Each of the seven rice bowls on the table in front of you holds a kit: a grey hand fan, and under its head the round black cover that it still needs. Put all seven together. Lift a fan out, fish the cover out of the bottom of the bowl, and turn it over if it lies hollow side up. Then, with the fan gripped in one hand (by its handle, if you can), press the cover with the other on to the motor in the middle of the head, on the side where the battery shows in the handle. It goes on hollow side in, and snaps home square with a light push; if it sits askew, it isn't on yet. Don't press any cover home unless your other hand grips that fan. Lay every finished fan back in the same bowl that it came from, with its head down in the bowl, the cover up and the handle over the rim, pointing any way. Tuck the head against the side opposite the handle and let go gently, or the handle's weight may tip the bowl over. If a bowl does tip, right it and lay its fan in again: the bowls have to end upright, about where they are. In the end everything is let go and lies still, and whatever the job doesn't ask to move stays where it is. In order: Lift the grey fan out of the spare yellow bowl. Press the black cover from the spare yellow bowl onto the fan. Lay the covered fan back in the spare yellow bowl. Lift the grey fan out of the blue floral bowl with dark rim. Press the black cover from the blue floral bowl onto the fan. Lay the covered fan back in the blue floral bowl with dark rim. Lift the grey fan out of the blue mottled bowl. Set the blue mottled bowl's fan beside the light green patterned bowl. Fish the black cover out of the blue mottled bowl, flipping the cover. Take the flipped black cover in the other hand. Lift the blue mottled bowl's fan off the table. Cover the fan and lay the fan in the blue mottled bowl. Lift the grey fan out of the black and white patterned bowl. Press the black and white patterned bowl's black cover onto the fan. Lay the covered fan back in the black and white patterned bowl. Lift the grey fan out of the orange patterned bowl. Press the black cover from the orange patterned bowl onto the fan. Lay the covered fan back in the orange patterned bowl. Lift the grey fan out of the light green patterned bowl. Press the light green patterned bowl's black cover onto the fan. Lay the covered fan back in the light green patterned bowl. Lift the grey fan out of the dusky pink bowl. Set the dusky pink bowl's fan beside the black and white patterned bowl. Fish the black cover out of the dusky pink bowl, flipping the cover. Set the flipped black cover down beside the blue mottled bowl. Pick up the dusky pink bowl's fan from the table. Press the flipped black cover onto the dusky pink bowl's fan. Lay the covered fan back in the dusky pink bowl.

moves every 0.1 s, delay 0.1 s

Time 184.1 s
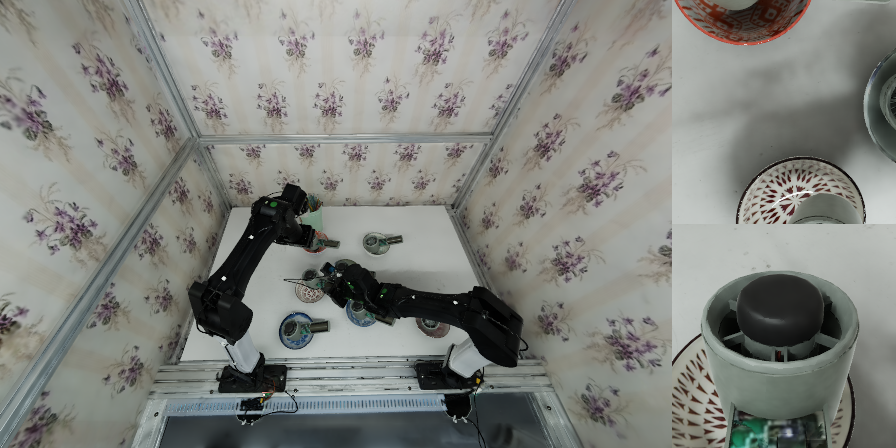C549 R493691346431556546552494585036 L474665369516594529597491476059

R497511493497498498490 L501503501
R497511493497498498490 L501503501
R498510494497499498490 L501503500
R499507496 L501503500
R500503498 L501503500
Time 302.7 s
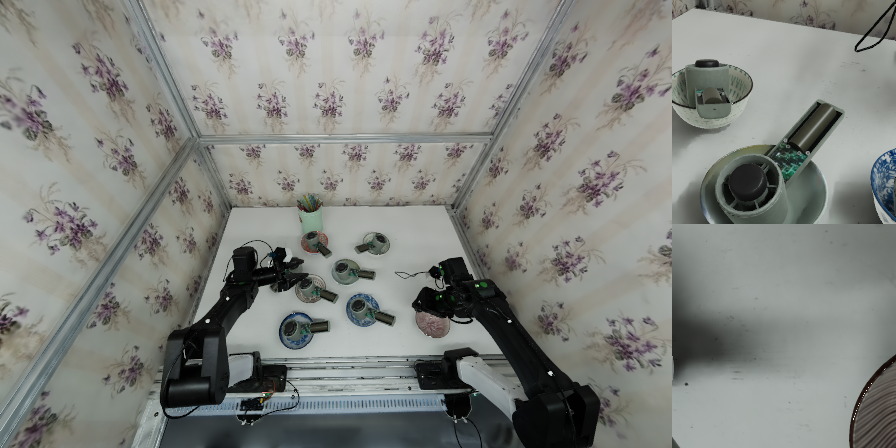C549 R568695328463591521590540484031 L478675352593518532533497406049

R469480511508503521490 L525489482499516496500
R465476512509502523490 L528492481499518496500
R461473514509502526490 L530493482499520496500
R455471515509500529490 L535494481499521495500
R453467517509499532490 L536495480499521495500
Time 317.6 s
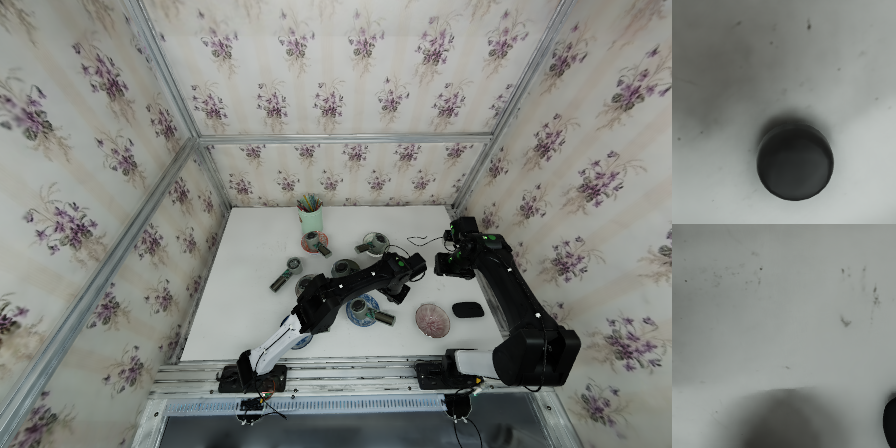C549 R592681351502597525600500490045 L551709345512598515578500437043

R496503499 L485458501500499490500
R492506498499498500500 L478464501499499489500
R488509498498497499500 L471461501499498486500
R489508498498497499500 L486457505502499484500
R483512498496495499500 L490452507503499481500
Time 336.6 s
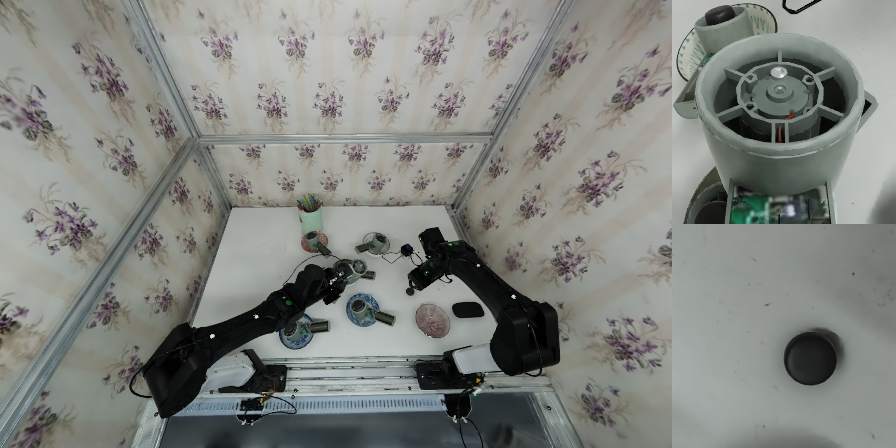C549 R574697351490598515584500555046 L509683349563547562552534421036

R509515497
R505515498
R504517497497500499500
R503518496497500499500
R503517495496500499500
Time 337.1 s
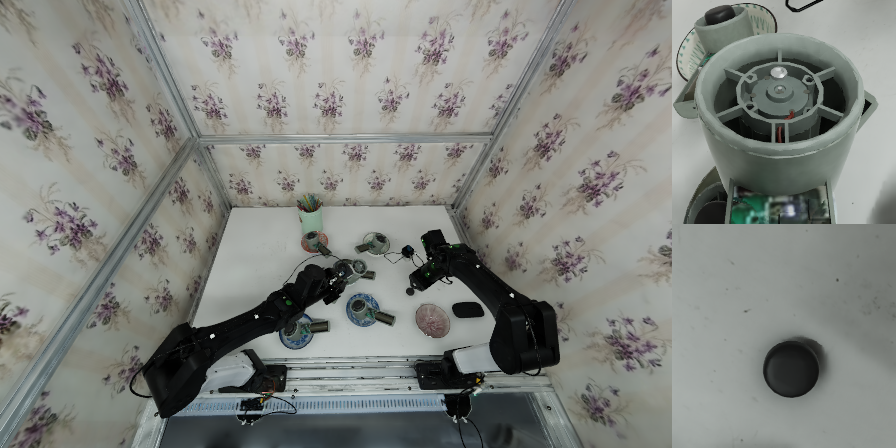C549 R575700352490598518583498556046 L509683349563547562552534421036

R503517495496500499500
R503517496496500499500
R503517495496500499500
R504515493496500499500
R504512492496500499500
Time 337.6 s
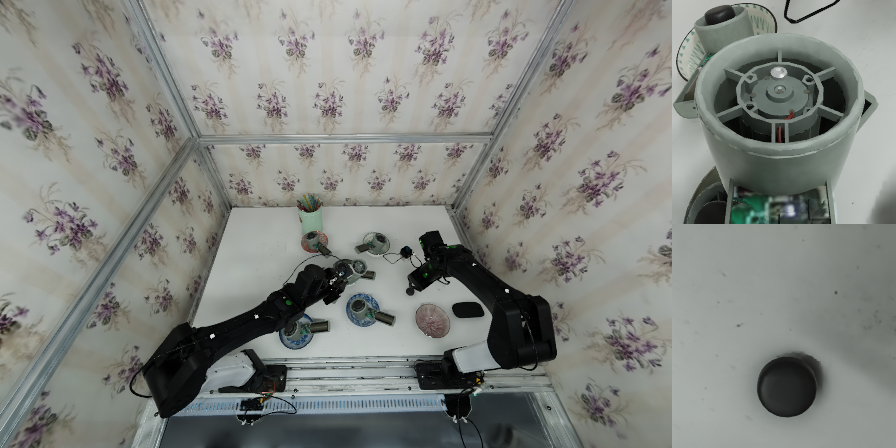C549 R575703354490598518583498556046 L509683349563547562552534421036

R504511491496500499500
R504510491495500499500
R504510490495500498500
R503508492496500499500
R503506493497501499500
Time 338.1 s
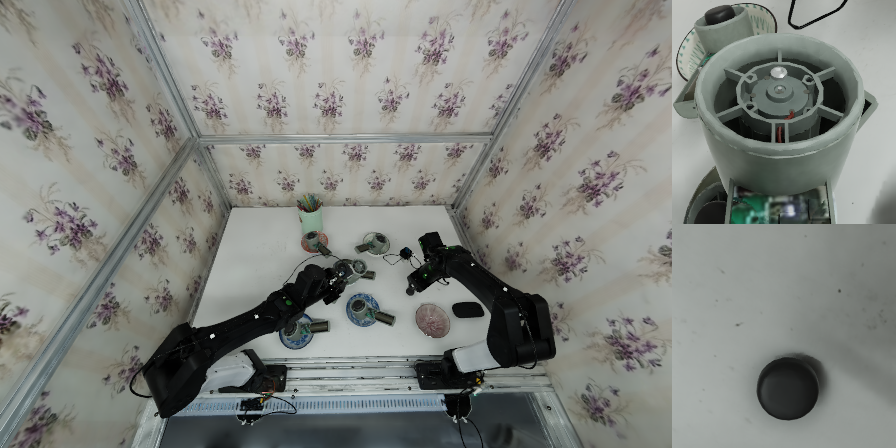C549 R575705353490598516583499556046 L509683349563547562552534421036

R502503496
R501501498
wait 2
R502509500
R504518501
R502528503
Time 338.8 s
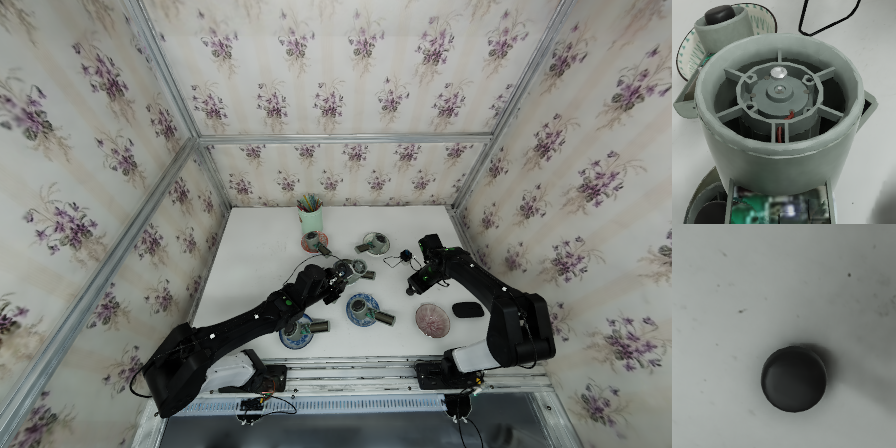C549 R576706352491598515583500556046 L509683349563547562552534421036

R499529508
R497523512503499500500
R497517514504499501500
R497513513505499501500
R497511510505499501500
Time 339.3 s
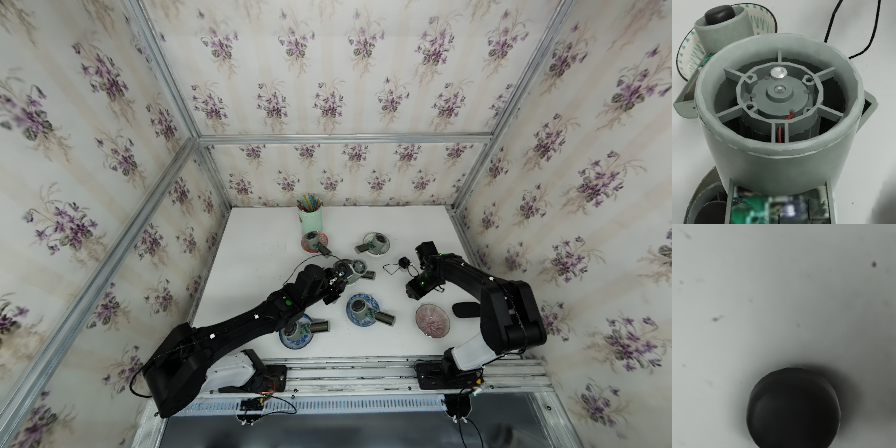C549 R577718351491599511583501555046 L509683349563547562552534421036

R497510509504499500500
R497509509503499500500
R497508508
R497506506
R497505505
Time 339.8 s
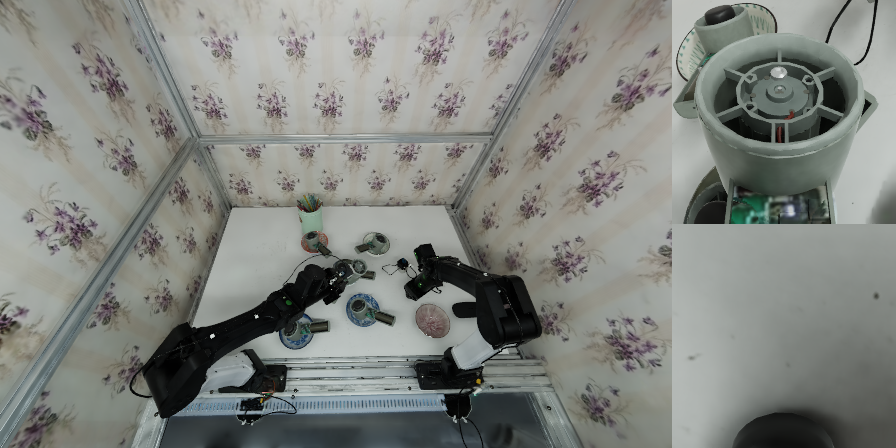C549 R577722352491599512583501555046 L509683349563547562552534421036

R497506505
R497506504
R497504504502499501492
R497502504502499501492
R497502503502499500495
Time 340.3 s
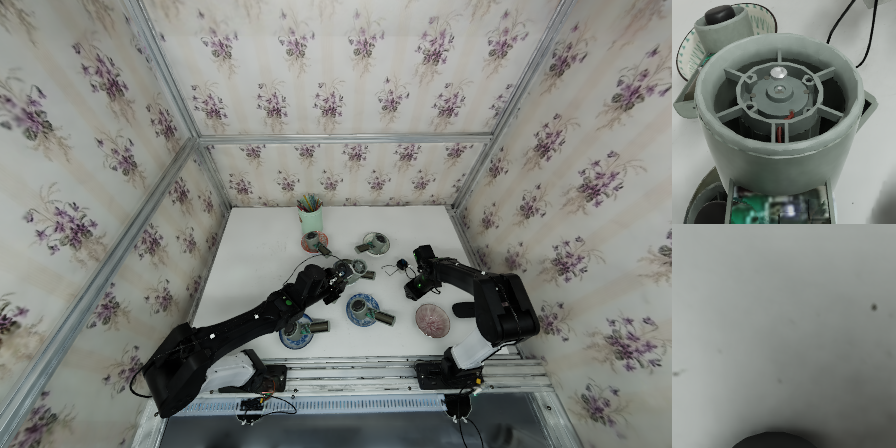C549 R577724353492599513583500555041 L509683349563547562552534421036

R497502502
R497502502
R497502502
R497502502
R497502502
R497502502
R497502502
R497502502
R497502502
R497502502
R497502502
R497502502
R497502502
R497502502
R497502502
R497502502
R497500504
R496497505
R495498506
R495498506
R496500506
R497501505
R497501505
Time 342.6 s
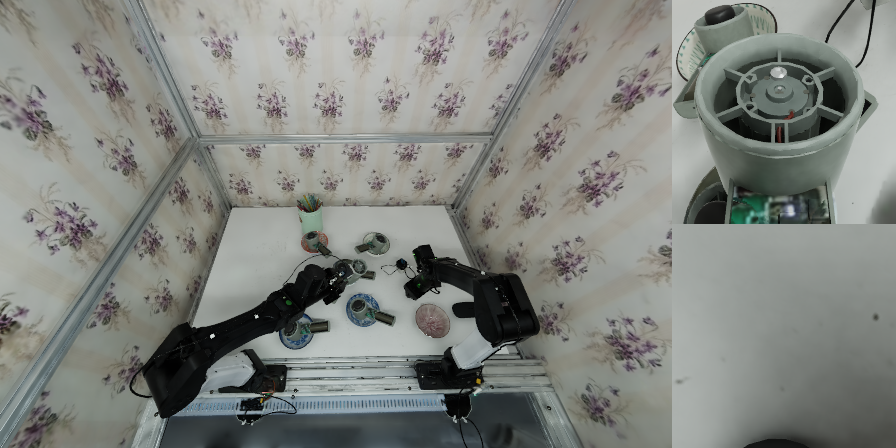C549 R576724353492599513583499556038 L509683349563547562552534421036

R497501505
R497501505
R497501505
R497501505
R497501505
R497501505
R497501505
R497501505
R497501505
R497501505
R497501505
R497501505
R497497505
R497492505
R497490505
R497487506
R497487507
R497488506
R497493505
R497496505
R497498505
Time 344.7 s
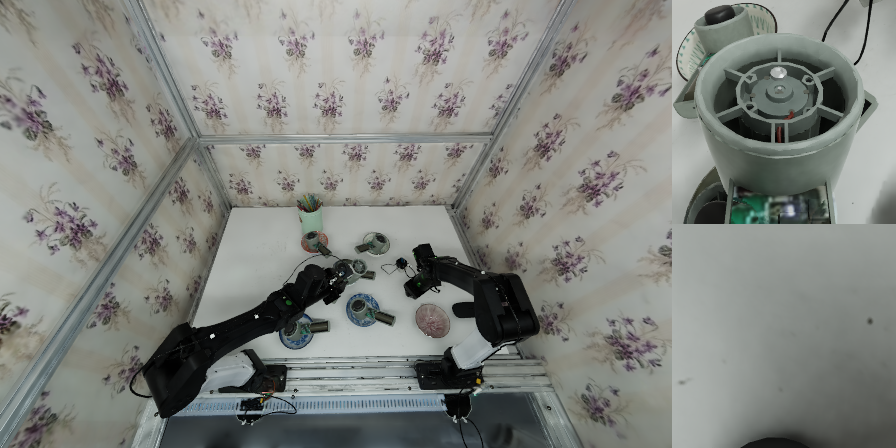C549 R576723354492599513583499556038 L509683349563547562552534421036

R497501505
R497502504
R497503503
R498501501
R498500501
R498500501
